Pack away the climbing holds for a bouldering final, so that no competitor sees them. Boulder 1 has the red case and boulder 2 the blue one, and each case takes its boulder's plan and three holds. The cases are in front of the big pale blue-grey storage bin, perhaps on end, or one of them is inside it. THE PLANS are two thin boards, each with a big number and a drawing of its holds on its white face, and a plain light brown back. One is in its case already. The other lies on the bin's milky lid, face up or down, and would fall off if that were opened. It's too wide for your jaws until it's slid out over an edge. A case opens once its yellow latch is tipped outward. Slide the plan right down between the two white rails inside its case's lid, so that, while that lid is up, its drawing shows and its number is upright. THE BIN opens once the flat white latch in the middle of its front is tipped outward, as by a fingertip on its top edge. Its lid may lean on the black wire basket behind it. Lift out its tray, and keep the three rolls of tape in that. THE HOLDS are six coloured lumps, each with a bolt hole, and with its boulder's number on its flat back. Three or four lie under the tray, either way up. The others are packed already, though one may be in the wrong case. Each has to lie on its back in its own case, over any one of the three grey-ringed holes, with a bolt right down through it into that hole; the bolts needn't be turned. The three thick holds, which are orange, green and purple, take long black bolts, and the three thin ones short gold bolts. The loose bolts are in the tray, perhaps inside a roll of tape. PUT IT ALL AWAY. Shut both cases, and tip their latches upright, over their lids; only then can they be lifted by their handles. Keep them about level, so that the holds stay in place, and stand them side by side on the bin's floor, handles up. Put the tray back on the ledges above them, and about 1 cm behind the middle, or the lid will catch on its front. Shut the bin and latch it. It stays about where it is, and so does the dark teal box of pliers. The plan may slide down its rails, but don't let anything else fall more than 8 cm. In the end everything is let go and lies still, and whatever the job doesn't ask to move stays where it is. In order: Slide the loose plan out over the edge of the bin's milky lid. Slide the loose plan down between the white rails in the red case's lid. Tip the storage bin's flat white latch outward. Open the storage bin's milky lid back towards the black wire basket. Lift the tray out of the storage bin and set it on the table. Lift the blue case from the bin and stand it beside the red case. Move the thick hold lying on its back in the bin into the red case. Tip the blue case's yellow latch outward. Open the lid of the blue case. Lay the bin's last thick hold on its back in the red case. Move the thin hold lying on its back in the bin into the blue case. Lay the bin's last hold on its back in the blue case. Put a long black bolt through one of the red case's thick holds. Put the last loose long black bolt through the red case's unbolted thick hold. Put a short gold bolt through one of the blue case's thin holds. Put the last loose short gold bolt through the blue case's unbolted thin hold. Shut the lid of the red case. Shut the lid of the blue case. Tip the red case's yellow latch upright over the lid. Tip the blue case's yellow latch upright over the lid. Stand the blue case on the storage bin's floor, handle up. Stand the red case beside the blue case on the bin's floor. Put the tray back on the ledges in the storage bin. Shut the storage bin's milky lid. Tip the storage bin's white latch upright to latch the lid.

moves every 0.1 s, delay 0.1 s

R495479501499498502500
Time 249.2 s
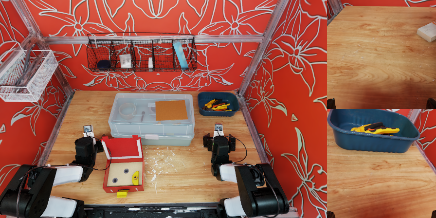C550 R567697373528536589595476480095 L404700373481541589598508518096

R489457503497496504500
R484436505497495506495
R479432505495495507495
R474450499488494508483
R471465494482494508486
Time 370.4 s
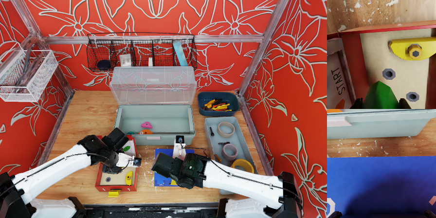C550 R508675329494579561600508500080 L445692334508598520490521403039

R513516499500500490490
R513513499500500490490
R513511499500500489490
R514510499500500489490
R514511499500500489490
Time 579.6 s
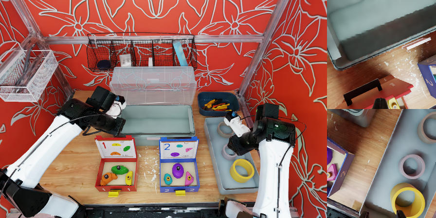C550 R562656337481591537590501544025 L448656356526590536592489462000

L478481514509485496500
L486485508509490497500
L492487505510494497500
L494490503510495497500
L495487504511496497500
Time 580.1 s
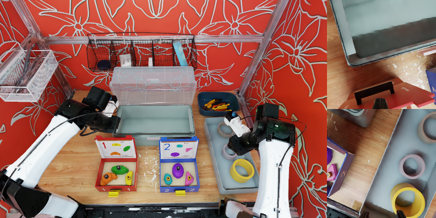C550 R562656337481591537590501544025 L443659358521590537596488473000

L496484505512496497500
L496483506512496497500
L496484505511497497500
L497484505511497497500
L498482505511497497500
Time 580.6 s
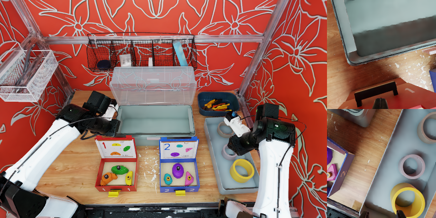C550 R562656337481591537590501544025 L442663357520591537596489475000

L498479506511497497500
L498476506511497497500
L497476506511498497500
L497476505511498497500
L497477505511498497500
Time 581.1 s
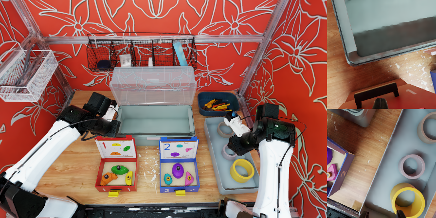C550 R562656337481591537590501544025 L442664357520590538596488476000

L498480504509498497500
L499488504505498499500
L500496504
L501499503
L501499503
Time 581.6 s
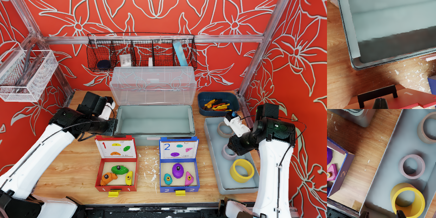C550 R562656337481591537590501544025 L441659358522586546597488477000

L501499503
L501499502
hold
hold
hold
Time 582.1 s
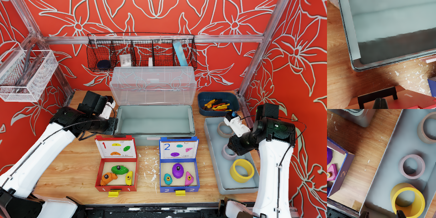C550 R562656337481591537590501544025 L441658359521586546597488477000

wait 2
R487495506500501501500 L500510497
R475490512500503502500 L500519495
R465485518500504503500 L500527492
R478485515501507502500 L500521492
R480485516502510502492 L501514491
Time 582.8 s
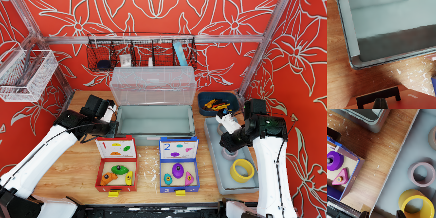C550 R553654340477591535588505547025 L441664357520587544597489477000

R477486516502510502492 L501512491503500498500
R467483520502509502495 L499517486
R478485517503509502500 L499513489
R478487519503511502492 L499508484499501500500
R475489519504511502492 L499507476495501501500
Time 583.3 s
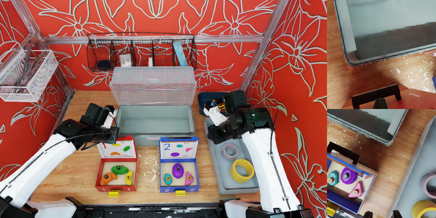C550 R542651345475590535590508542017 L442668355522585547596488477000

R465487523505510502495 L499507468494501501500
R477489520505510501500 L497508471494501501500
R477490522505511502500 L495511468493501502500
R474492522506511502500 L494513466492500502500
R464492525506510503500 L495514460491501502500
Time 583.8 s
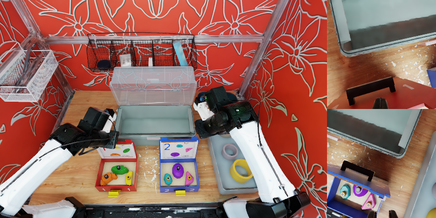C550 R530650350475590537592511537011 L443666348524585546596486475000

R475492521506509502500 L494514467491500502500
R476493523507510502489 L493517467490500503500
R473493523508511503489 L493520465490500503500
R463494525509510503500 L494522460490501503500
R473505520508509503500 L493527455489501503500
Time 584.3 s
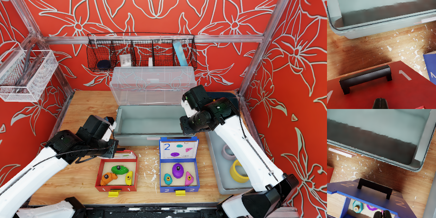C550 R517651355475589539594512532000 L443669338525588540595485474000

R486515513507508502500 L492531455488501503500
R498515508506507501500 L491529463489500503500
R501516503507505501500 L492530464490499502500
R499514502509504502500 L494532463490499501500
R500509501509503503500 L495528467492500501500
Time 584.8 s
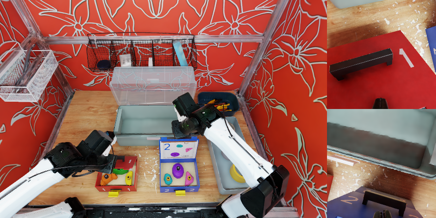C550 R512662356477589540596512527000 L443677324525592531595483473000

R499509499508503502500 L495524465494499501500
R498509498507503502500 L495520461495498501500
R498507497506502502500 L494519464496498502500
R500503486503502501500 L490518464497495503500
R501500476500501499500 L488520464498494504500
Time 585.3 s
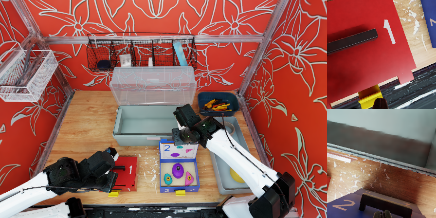C550 R511668353475586544595514527000 L445683310528593525593480469000

R502498475 L487519468498494504500
R505498468497501498500 L485523472499492504500
R507500464496502498500 L485528474500490505500
R508500471497502498500 L486525481500492505500
R508505469496503498500 L490528490500491504500
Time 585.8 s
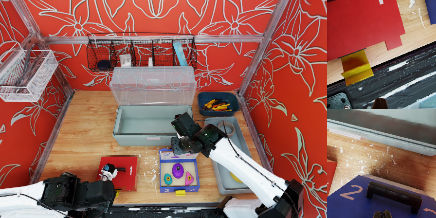C550 R510668342473588540594516529000 L445689295530593521592478467000

R508510467495503498500 L494531499502490503500
R507510471496502497500 L496529499502494504500
R508513470495502498500 L496528502502496503500
R507516470495502498500 L495526508502496501500
R506516474496502498500 L492524509502497501500
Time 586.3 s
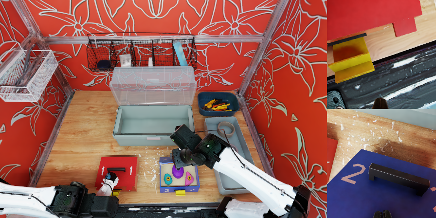C550 R511673329474591532594517529000 L445698292526594522594480473000

R505518473496502499500 L491514515502498502500
R504520473496502500500 L491504520
R503518476497502500500 L491502518502502502500
R501513474 L491501515501505503500
R499510470501503502500 L493499514501506504500
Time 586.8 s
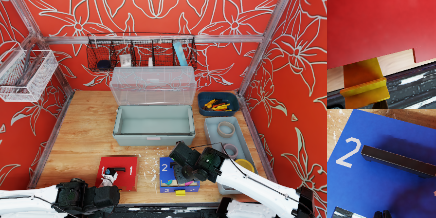C550 R512681318477594524594516529000 L444701298525593525596480479000

R500507474502503502500 L493498515501504503500
R503507475503505501500 L494497515502504504500
R504507474504507501500 L496497515502505503500
R504507477504506500500 L496499512501504503500
R506512479504508500500 L496499513501504503500
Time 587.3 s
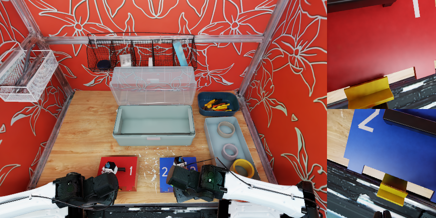C550 R511686303474594520593519533000 L443699303526593525595480478000

R506516480504509500500 L496499514501504502500
R506514486504508500500 L496499511501504502500
R499517494505508502500 L497499507502504501500
R491521500506508503500 L496500508504503502500
R493527505506506503500 L496500508504501502500
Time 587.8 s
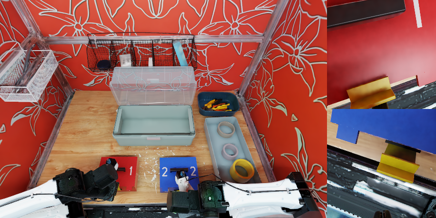C550 R512693292476595520594517531000 L442698306526594522595480476000

R495527511505505503500 L496500508504500501500
R498514522505504504500 L496490502504499501500
R498499529505503505500 L496481496504499501500
R496488531505500504500 L496468499505498501514
R496485528505497503500 L494461502503496502509
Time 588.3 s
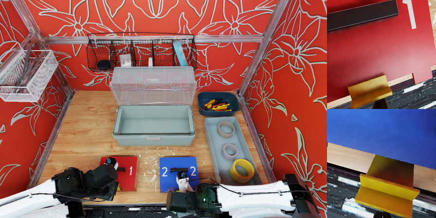C550 R513702295478595523596516525000 L443697306526594523595480474000

R496486524504496501500 L487472507502491503527
R494485525505496501500 L482485509502489503519
R495487526505497501500 L480500508502487504534
R495488525505497501500 L483503506502487503523
R496490519505497501500 L486503506503487501535
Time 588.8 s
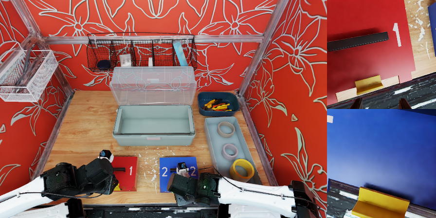C550 R513700304477595522596518524000 L443684310527591532596479480040

R496491513505496501500 L487504506504486501523
R496491511506497501500 L487506505504486500534
R496491511506499502500 L487508505504486500523
R496482505506500502500 L489509502503490501512
R496472499506500502500 L492508499501493502500
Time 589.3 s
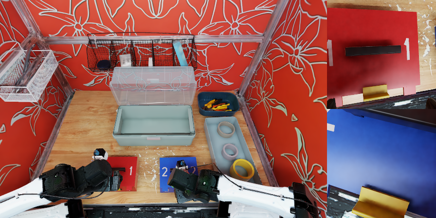C550 R513700306477595520595517527000 L440683313523588541597477495095

R497462502506502502514 L494507498500496502500
R500461507506504501509 L494508498499497502500
R505466511506506500506 L494508498499498503500
R508477510505505498500 L494509497499499503500
R510484513506508498521 L494509497499500503500
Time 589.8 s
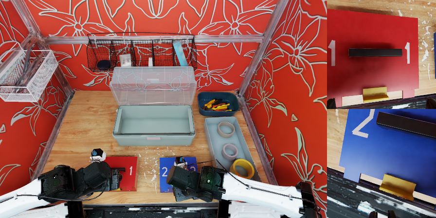C550 R510688305473594522594521528009 L440683314523587544597475499095

R510487515507510499522 L495508497499500503500
R509488516508510500513 L496504498
R507488516509511501523 L497502499
R506489516510513502523 L497501499
R506490517510515503534 L498501499
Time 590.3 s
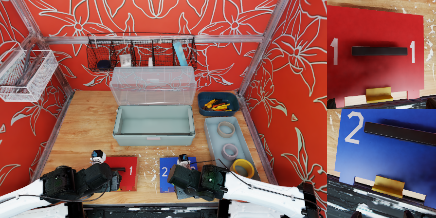C550 R513687307476593527596519521046 L439685313521588543597477499095

R507490518511516503523 L498501499
R507492517511516503534
R507493517511516503523
R506495514510512502512
R505496512508508501500
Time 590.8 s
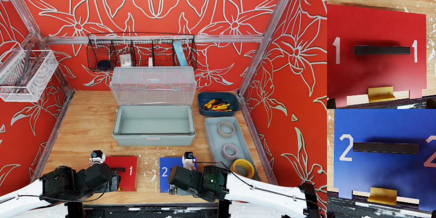C550 R515685311479591537598520506095 L438685313520588543598478500095

R503495510507505501500
R503495509506504501500
R503495508506503501500
R503496508506503500500
R503496507505502500500
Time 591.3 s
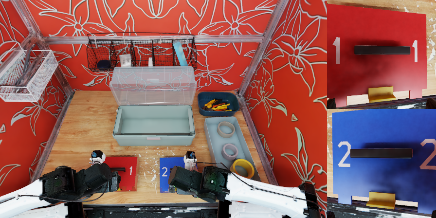C550 R515685312479589540598521503095 L438685313520588543598478500095

R501498505504501500500
R501499502
hold
hold
hold
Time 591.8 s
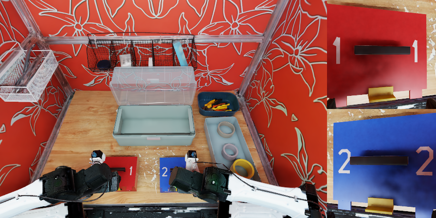C550 R516684313480587544598521502095 L438685313520588543598478500095

hold
R496501511505501496500
R493502522510501492500
R491504529515502489500
R490505531517502488500
R491504529519501488500
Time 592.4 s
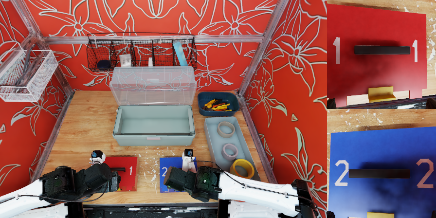C550 R514686318488585551599513502095 L438685313520588543598478499095

R492504527520501489500
R496505517515500491500
R499504509510500494500
R501499505506500497500
R501499504503500498500
